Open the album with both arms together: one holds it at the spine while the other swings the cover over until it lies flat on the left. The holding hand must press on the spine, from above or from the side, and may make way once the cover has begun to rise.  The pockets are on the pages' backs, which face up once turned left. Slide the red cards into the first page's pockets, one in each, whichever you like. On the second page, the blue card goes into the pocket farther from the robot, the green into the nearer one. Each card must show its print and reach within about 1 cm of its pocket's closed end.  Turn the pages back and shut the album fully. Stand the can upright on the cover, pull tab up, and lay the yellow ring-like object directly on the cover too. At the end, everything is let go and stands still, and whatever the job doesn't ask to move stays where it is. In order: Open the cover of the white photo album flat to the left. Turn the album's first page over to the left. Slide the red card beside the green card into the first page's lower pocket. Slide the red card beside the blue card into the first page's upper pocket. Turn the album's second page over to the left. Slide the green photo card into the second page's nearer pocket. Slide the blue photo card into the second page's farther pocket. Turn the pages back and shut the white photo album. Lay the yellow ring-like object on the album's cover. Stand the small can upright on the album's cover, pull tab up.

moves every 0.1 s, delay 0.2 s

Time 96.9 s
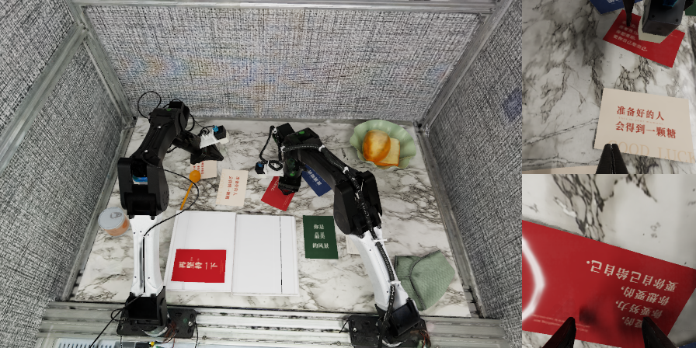C556 R522730395490599504517498599054 L468711410572570503505498400000

R486468496508500502500 L540508510499499502500
R479483485507501497500 L539510513500498503500
R479497481505502494500 L531511516500496504500
R473503477505502492500 L533515517500496504500
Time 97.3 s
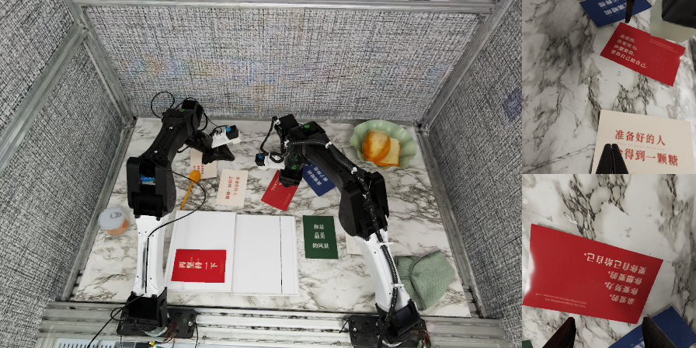C556 R521719396487599511517491598054 L478710409572570501504498400000

R473501478507503491500 L535520518498495504500
R479497485508505492500 L531523517498496504500
R480496486509505492500 L534524516498496504500
R480497485509506492500 L536523516498496504500
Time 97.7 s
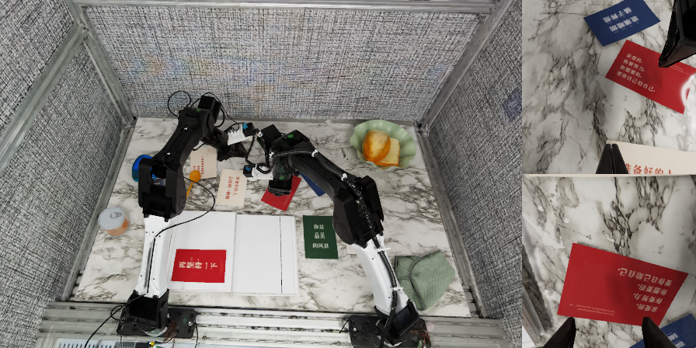C556 R513720387496599513514488598054 L490709412570571503505500400000

R484499487508505493500 L532521516498496503500
R489508492506505495500 L534524513498496504500
R495515498504504497500 L532527507497495504500
R499517503503504499500 L526528505496495505500
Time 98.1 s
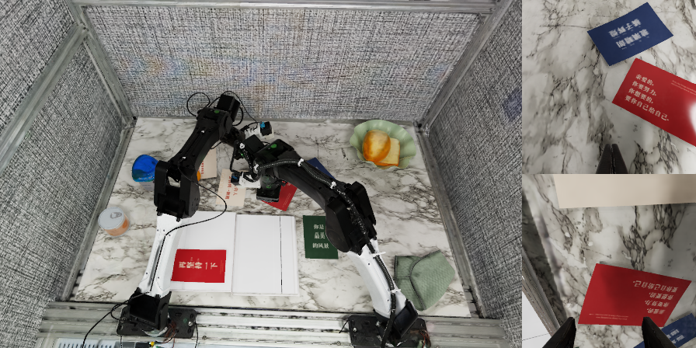C556 R506720381504598519514480597054 L504711415569572505506501400000

R497518505504503500500 L519532507497496504500
R495518506504502501500 L512534511499496503500
R495518506504502501500 L506536509498497503500
R494512507504502502500 L504531508499498502500
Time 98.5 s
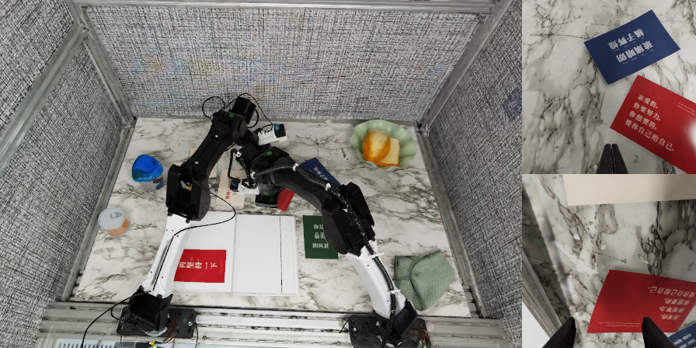C556 R507726379507598518515481597054 L512715415567574504508499400000

R494507507504502501500 L502531508499498502500
R494504506503502501500 L500528508
R495503505503502501500 L500528508
R496503505502502501500 L500528506
